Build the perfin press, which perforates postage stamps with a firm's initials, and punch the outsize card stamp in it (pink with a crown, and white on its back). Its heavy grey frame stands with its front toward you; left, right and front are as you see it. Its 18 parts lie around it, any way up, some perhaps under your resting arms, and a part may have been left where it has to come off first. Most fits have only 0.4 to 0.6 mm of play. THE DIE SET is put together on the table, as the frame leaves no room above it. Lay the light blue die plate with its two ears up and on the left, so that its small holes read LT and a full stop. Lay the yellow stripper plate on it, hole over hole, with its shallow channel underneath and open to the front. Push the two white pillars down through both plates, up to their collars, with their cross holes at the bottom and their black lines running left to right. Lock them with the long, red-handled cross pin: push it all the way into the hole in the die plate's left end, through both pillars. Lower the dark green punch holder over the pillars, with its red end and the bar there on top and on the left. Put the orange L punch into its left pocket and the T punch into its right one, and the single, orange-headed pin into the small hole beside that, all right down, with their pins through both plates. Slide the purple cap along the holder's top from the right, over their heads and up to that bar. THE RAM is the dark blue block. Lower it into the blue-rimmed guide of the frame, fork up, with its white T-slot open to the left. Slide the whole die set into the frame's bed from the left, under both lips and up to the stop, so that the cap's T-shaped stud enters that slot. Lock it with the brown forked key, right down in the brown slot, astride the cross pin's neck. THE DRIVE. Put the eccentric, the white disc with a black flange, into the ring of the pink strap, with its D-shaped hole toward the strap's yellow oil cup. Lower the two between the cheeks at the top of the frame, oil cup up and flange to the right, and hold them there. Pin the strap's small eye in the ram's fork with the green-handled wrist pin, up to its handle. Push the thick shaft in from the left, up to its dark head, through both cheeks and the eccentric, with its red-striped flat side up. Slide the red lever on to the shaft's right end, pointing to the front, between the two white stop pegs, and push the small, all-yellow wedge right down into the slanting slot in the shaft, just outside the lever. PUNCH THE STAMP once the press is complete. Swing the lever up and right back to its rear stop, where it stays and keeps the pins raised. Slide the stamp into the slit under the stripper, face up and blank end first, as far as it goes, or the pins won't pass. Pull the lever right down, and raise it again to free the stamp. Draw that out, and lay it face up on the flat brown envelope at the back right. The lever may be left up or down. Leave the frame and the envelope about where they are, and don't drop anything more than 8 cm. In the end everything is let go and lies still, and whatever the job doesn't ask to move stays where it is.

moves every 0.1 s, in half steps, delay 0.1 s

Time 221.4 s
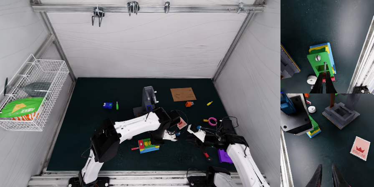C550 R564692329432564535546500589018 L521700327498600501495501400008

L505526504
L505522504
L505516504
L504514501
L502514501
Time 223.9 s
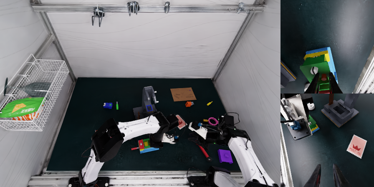C550 R569690333435569532542497591022 L521706327497600501495501400020

R533472522507482481505 L488428504493498491500
R540472537503480480505 L471428511486496485500
R552466558503480478500 L461418516481494476500
R555468568503480478505 L448410522485490469500
R553474565503478480505 L441416517488490466500
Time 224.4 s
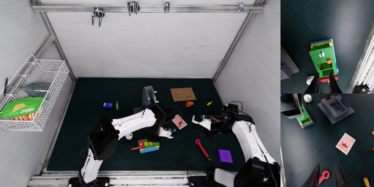C550 R577685342441576527532492594028 L515698332504600494500494400020

R550480562500478481500 L436428514488490466500
R550488562499478485506 L438438512491488465500
R548492563499478485506 L440442513495488465500
R548496563498480487500 L443442512498488463500
R543502564498480487505 L446442509503488461500
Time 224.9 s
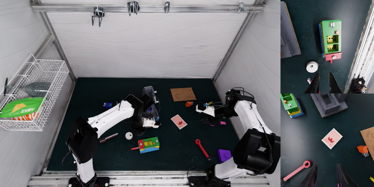C550 R586683358445581520520490597036 L498691336519598489512486402020

R543506566498480489505 L447446507506488460500
R541510565498480489500 L446450502507488462500
R536518566497480490506 L451454500509488461500
R531522564497480490505 L452458498511488462500
R527524562496482492500 L455462495513488462500
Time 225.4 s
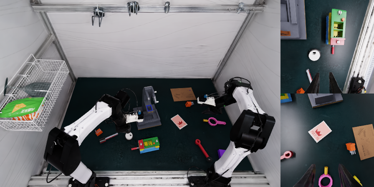C550 R594686374449585515509488599045 L482687336536593494523484404020

R520530564498482493505 L460464494517488464500
R516534563498482495505 L463468491519488464500
R512538563498482495500 L463470489521488465500
R503542565498482495500 L467472491523488466500
R497546563499484496500 L472476490526490469500
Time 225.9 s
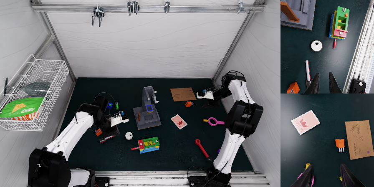C550 R599693389451586512502487599049 L471687334549587504534485407020

R492548561499484496500 L474478489528490469500
R485554550499486496500 L479484488529490472500
R479554537499488497500 L482484492528490474500
R477550524496490499500 L489484494528494476500
R482540528501492498500 L494482498526496480500
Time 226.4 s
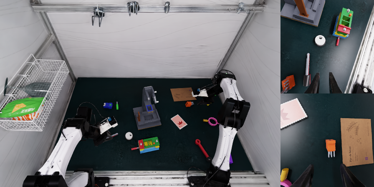C550 R596704400452587508493487599049 L462690329559578520545490411020

R490524524503494497500 L503478503523500483500
R493514513 L506480502522500485500
R497506508 L506484502522500485500
R498504506 L502488501522500485500
R499504504 L504486501522500486500
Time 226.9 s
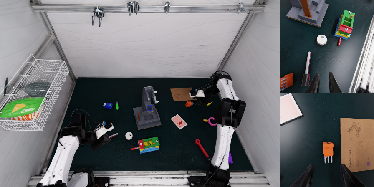C550 R595707403453588509492486599049 L460693327562573528548493413020

R496504505 L505484504524502487500
R497504503 L505482504524502487500
R497504501 L505482504522500486500
R498504499 L506480506518502490500
L508476507518504491500
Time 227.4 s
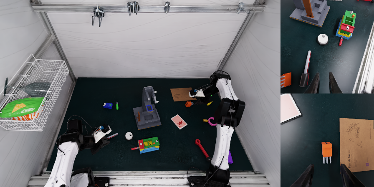C550 R595707403453588509491485598049 L459696326564569533550495413020

L507472509515504493500
L507472509515504495500
L508474507513502494500
L508474507513502494500
L508478507510502495500
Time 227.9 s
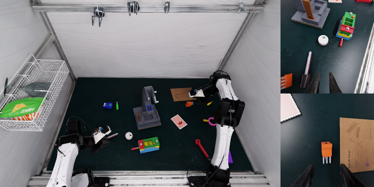C550 R595707404453588509491485598049 L459694327565566536549499413020

L505484504506502496500
L503490503
L501492503
L499494504
L499496504
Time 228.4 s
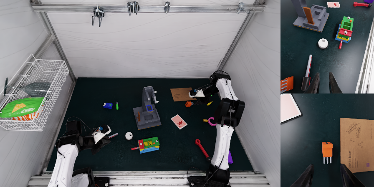C550 R595707403453588508491486599049 L460693327567564537548500412020

L499496504
hold
hold
hold
hold
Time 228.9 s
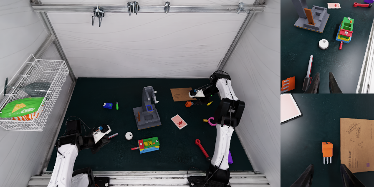C550 R595707403453588508491486599049 L460692327567564537548500412020

hold
R492516504
R487528506
R487530506
R485536505
R488534504
R488534504
R490526505
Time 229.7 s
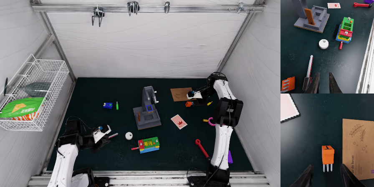C550 R592712403453588507489486598049 L460692327567564537548500412020

R491518507
R494518506500502500500
R492518504
R491520501
R493520502
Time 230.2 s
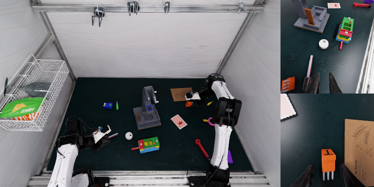C550 R591715404453588507488486598049 L460692327567564537548500412020

R494518500
R497512501
R500510500
R498510499
R499510497
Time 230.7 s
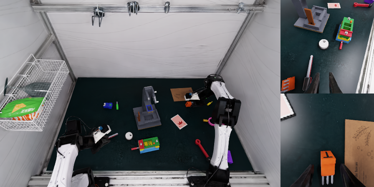C550 R590716404453588507488486598049 L460692327567564537548500412020

R500508500
hold
hold
hold
hold
